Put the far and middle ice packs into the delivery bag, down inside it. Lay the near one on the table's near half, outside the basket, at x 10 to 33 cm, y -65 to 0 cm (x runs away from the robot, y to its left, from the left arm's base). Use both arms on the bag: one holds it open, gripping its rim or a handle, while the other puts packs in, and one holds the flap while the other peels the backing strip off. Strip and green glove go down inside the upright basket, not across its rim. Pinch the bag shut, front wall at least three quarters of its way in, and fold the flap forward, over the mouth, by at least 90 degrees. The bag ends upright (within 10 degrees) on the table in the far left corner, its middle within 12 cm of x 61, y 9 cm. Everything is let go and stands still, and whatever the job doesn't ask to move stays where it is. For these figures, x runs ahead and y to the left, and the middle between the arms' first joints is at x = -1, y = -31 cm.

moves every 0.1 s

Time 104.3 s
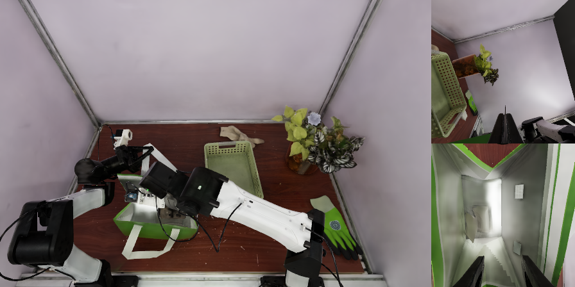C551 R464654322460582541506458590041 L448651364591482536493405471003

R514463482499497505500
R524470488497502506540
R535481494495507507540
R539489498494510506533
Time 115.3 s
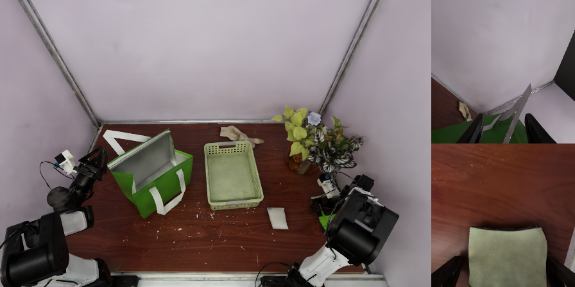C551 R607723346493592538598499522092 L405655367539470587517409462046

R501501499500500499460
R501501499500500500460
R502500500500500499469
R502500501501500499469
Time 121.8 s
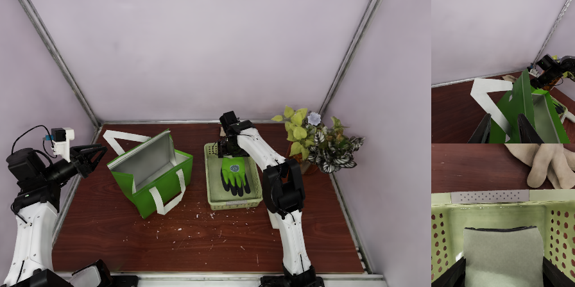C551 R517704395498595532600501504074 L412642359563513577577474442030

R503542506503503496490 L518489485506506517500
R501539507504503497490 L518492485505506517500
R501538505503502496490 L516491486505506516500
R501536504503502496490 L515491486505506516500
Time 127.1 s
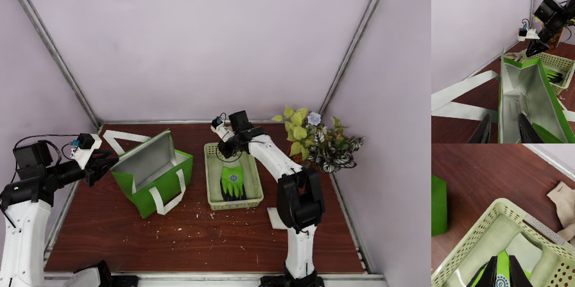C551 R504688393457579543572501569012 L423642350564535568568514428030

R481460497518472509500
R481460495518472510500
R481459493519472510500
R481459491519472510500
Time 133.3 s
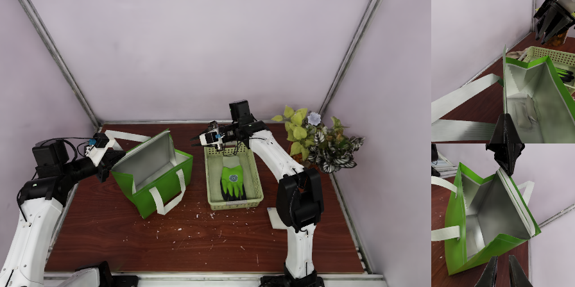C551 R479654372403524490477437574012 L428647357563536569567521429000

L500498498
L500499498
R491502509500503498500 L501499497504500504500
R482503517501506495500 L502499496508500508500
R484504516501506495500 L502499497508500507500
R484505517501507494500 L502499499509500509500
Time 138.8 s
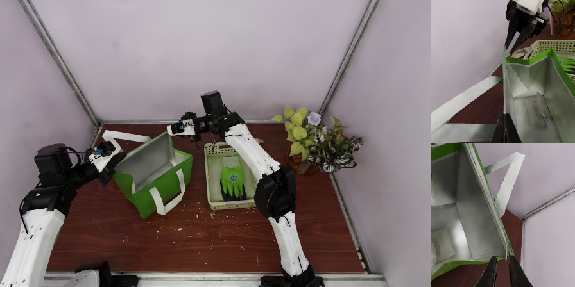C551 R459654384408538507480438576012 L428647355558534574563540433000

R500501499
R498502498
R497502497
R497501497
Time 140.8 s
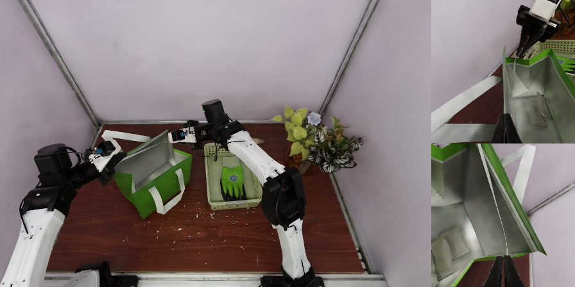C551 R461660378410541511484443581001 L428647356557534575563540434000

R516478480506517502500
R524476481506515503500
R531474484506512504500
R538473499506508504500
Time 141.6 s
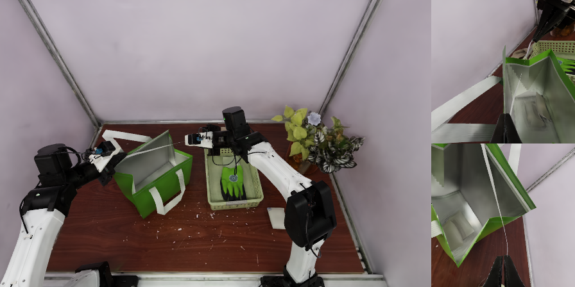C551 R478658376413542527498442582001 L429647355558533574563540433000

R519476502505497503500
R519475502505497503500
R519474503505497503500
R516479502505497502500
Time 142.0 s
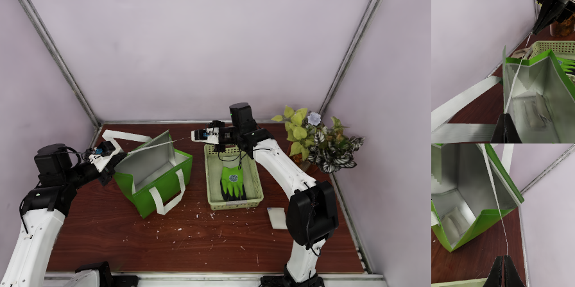C551 R482655378413540528498441581001 L429647355558533574563540433000

R513484500504497502500
R512487500503497501500
R513489501503498501500
R513488502503498501500
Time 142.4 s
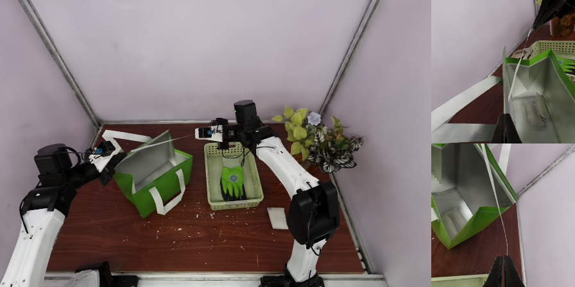C551 R485653379412540528498440580001 L429647355558533574563540433000

R511491501502498501500
R508491500502498501500
R506493499502498501500
R505494499
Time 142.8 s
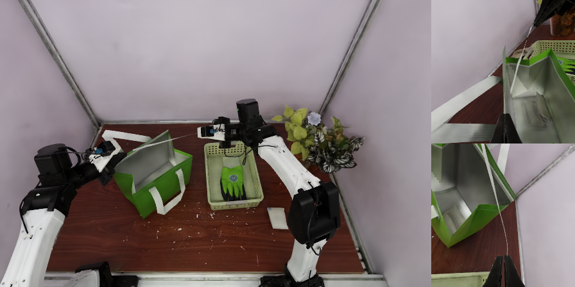C551 R486652380412539527498440580001 L428647355558533574563540433000

R505494499
R505494499
R504494500
R502495499
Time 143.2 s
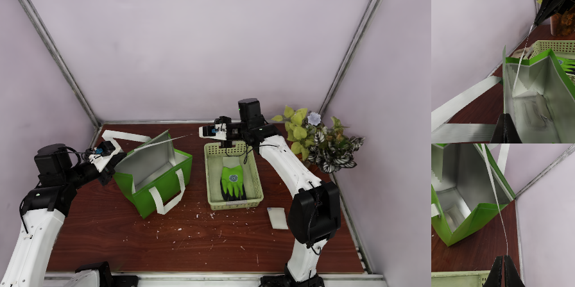C551 R487652380412539527498439579001 L428647355558533574563540433000

R501496499
R500498499
R500498499
hold
R500498500
R500498500
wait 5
R505495500496506502500
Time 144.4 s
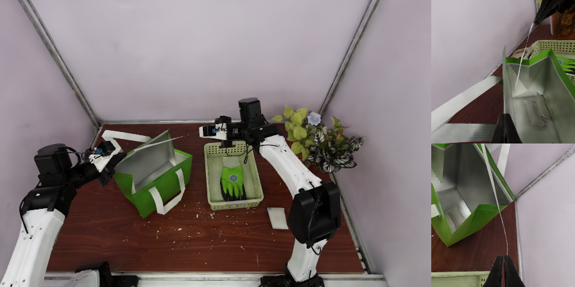C551 R487651380412538526497439579001 L428647355558534574563540433000

R510491501491512504500
R514490501487518505500
R517492502485522505500
R516498503484524505500
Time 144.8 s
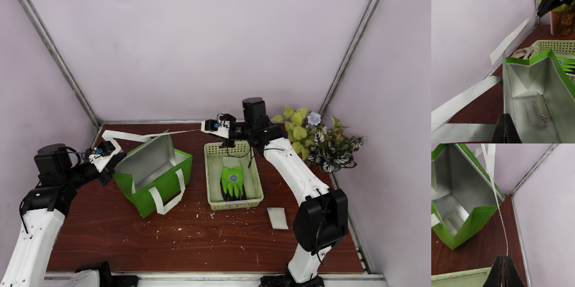C551 R491647379414538535511448584001 L428647355558534574563540433000

R516504504484525504500
R515509503484526503500 L506502494502501502500
R514510502484526503500 L512504488505501505500
R513512500485526503500 L517507483507500506500
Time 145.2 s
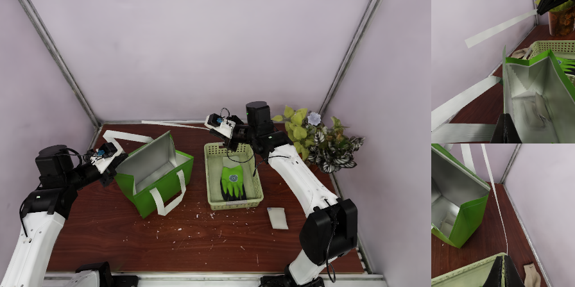C551 R496648379423542548533461586001 L431646353558533574561543433000

R512514497485526503500 L517512482507499507500
R512520495484526503500 L514516485507498508500
R513523493484526502500 L511518489506497508500
R515528490483526501500 L510519490507496508500
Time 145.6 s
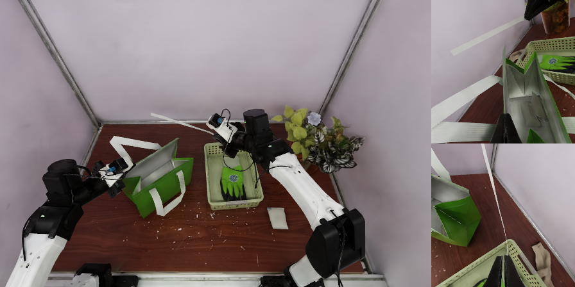C551 R499652376433548557552475581001 L438648346558530576557552436000

R518532487483526501500 L510520490507496508500
R522536484482526501500 L505516496505496506500
R525539482482525501500 L499512502503496504500
R527540481482524501500 L495507507502496503500
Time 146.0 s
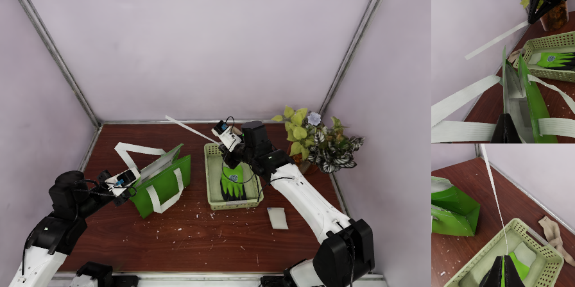C551 R504661370446557561569489571001 L441650342556529577554558439000

R528541480482523501500 L496507507501497502500
R521531485486518500500 L497507506501497501500
R520531485486517500500 L498507505
R522533483486517501500 L498506504
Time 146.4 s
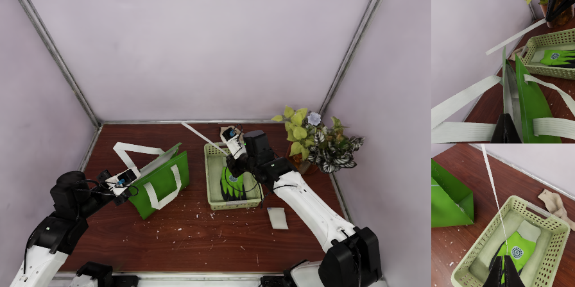C551 R511669365455565561581500559001 L440652343554529579555559441000

R520532483488514500500 L498503503
R522535482487515500500
R523536483486516500500
R520532485488514500500
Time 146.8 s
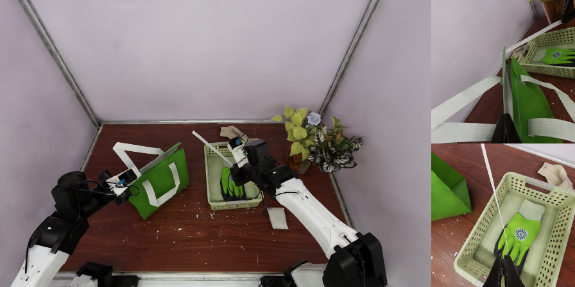C551 R515678359461573556587508549001 L440652343553529580555559441000

R522536485486516499500
R523539485485517499500
R521535487487515499500
R519541488486515499500
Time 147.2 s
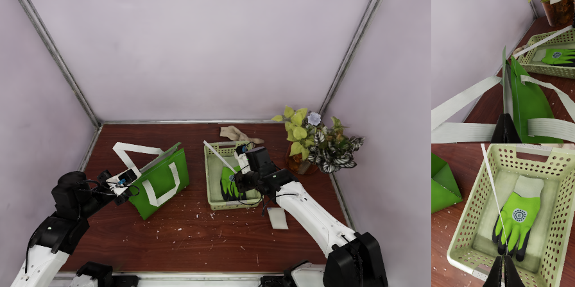C551 R520687355467580551592515536001 L440652343553529580555559442000

R515543491486514498500
R513543492487513498500
R511544496490510497500
R509540499494507497500
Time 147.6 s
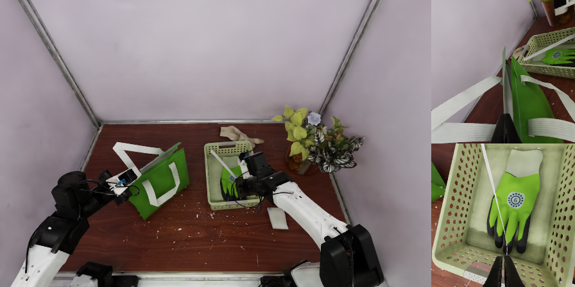C551 R522697353471585543595519526001 L440652343553529580555559442000

R507535503497505498500
R506526504499504498500
R505522504501503498500
R504520504501503498500
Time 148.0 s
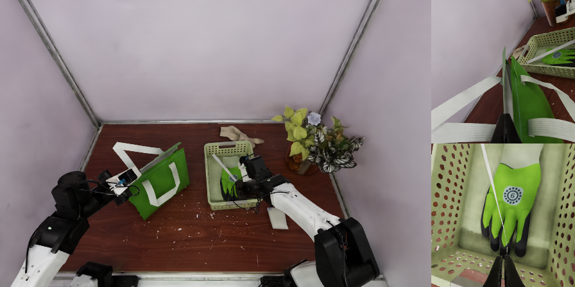C551 R523702353472586543595519524001 L440652344553529580555559442000

R505522503500502498500
R505522503500502497500
R505521502500502497500
R505520502500502498500
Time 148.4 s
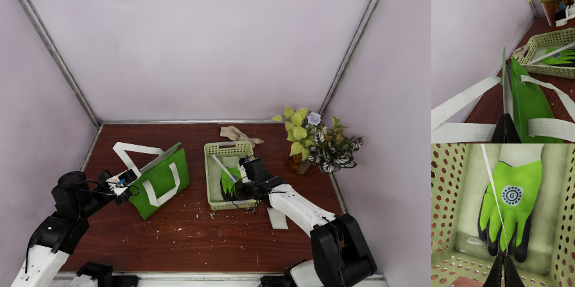C551 R522706354472586543595519523001 L440652343553529579555559441000

R505520501500502497500
R506519501500502497500
R506516500499502497500
R506513500499502497500
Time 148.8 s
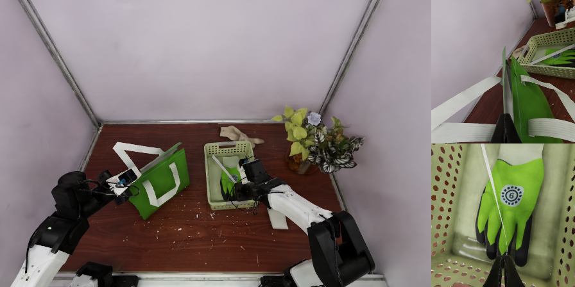C551 R522708354472586543595519523001 L440652343554529579555559441000

R506512499499502497500
R506512499499502497500
R506512499499502497500
R506511499499502498500
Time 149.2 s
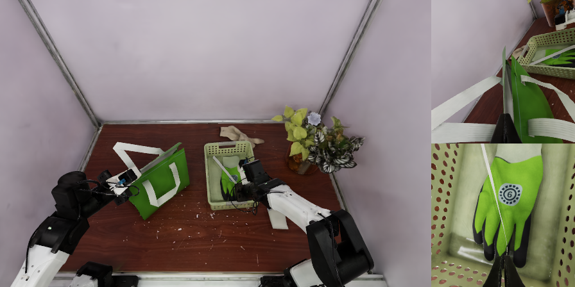C551 R523709354473586543596518523001 L440652343554529579555559441000

R504507499
R502502500
hold
hold
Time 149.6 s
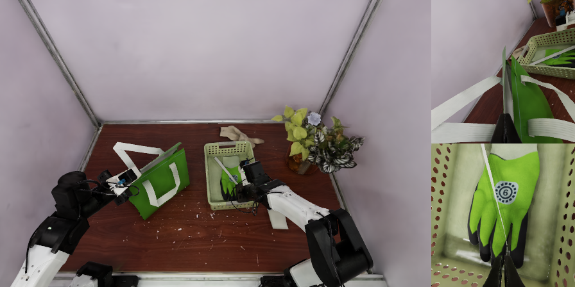C551 R524710354475586543596517521001 L440652343554529579555559441000

hold
hold
R500501499500500500518 L500500499500500501517
R500500499500500500518 L500500499500500501517
R500500499500500500512 L500500500500500501512
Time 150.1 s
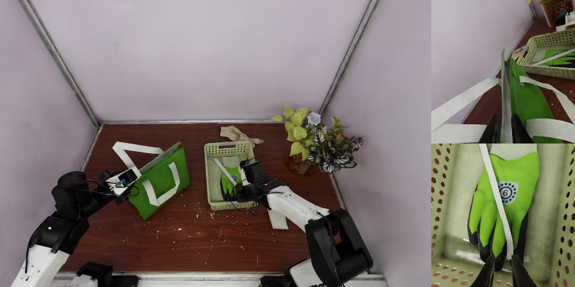C551 R524710354475586544596517521018 L440652343554529579555559441016

hold
hold
hold
R501484496 L504492499
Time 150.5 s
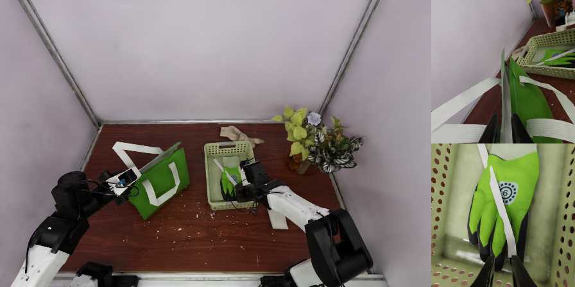C551 R524710354475586543596517521018 L440652343554529579555559441016

R503469493 L509483498
R505455490 L508480500495498500500
R505445491 L503484504491496499500
R504458492 L498496505489494499500
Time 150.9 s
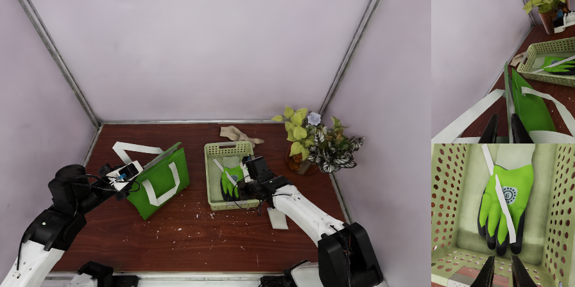C551 R525699352474586545596518521018 L444644343555528578554559440016

R509466485499499499522 L494507507483494499500
R513469478497499499522 L491510508479493499500
R511472481498499499512 L492508507482494499500
R510466482500499500521 L493509506481494498500
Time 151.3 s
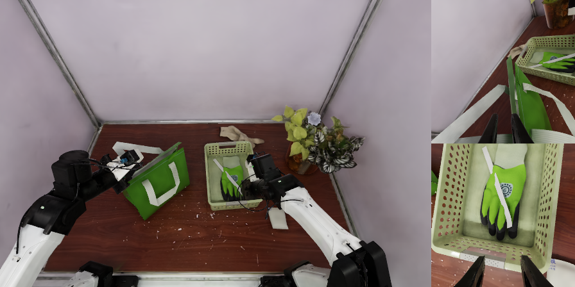C551 R528691347476587544597517520044 L442644347551540576557550435016

R509470481500498500521 L493513503480495498500
R509471481500498500511 L492506503482495498500
R507477486 L495505500486497498500
R503483492 L495508501482496497505
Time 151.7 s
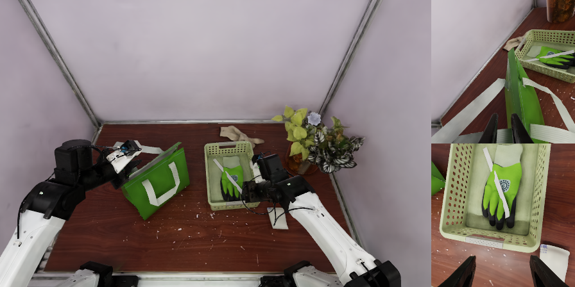C551 R531685342476587544597517519060 L441645350548550572560540431017

R500490496 L493508503478495497505
R499490499 L492506507476494497500
R498489501502497501500 L493509504476495497500
R498489501502497501500 L494511499478496497500
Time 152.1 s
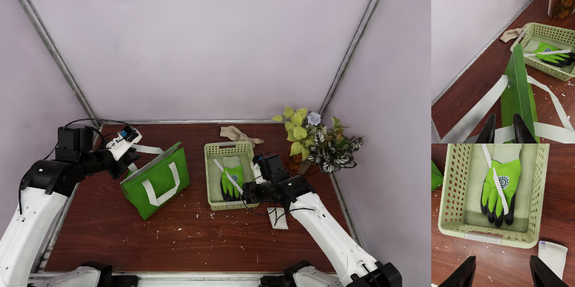C551 R532685341477588542597516519060 L439644354546561564565526428021

R498490502502498501500 L494511497479496497500
R498494501 L495509497480496497500
R499497500 L495508498480496497500
L496509497482496497500
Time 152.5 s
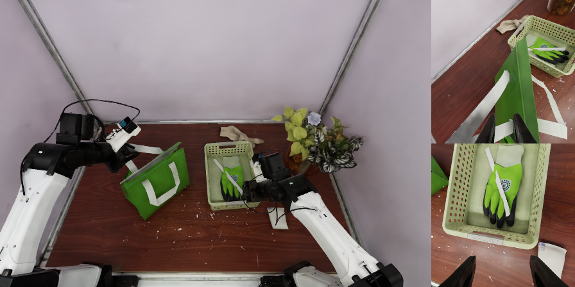C551 R531683342476587543596516521060 L437644357545570556568515428021

L497509494486497497500
L499510491490498498500
L500507492493499498500
L500505494495499499500
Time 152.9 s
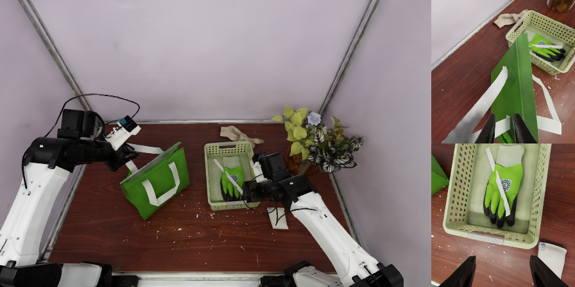C551 R531683342475587543596517521060 L437645356544573552569509428021

L500504495495499499500
L500503496496499499500
L500502498
hold
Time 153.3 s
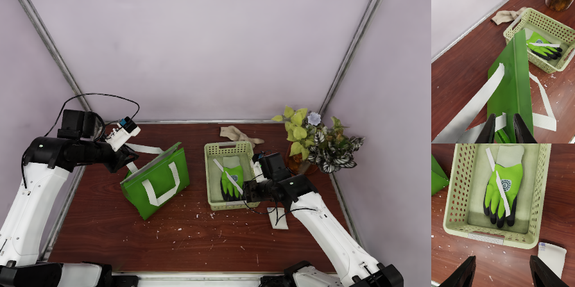C551 R531683342475587543596517521060 L437646354545574550569506428021

hold
hold
hold
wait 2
L502507501501500500506
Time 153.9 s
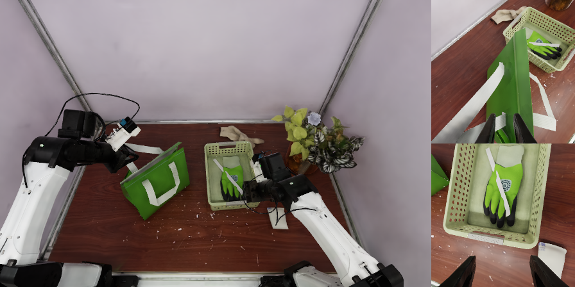C551 R531683342475587543596517521060 L437647355545575549570506428022

L505515501501500500506
L509523500501500500512
L511524499501500500509
L514519499503500500507
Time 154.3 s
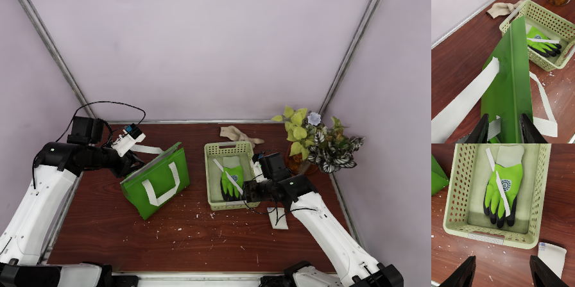C551 R531683342475587543596517521060 L439654354546576546569502428035

L514516500505499501500
L513515500504499501500
L511515500504499501500
L506514503503498503500
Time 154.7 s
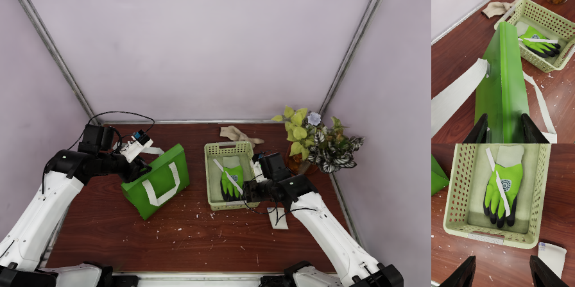C551 R531683342475587543596517521060 L444659353546575547569503427037

L502513504503497505500
L500512505503496510500
L498513505502495513500
L497513504501494514500
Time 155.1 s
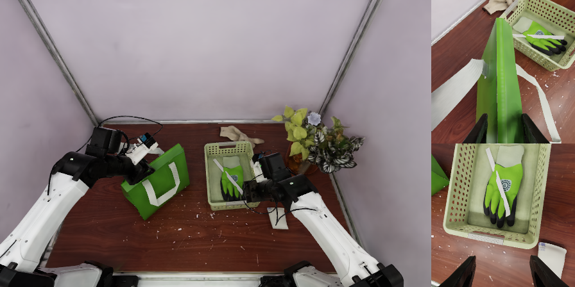C551 R531683342475587543596517521060 L445662353540578548569509428037

L496514504501495511494
L495513503501496508494
L496513501501497505500
L497513501501497504500
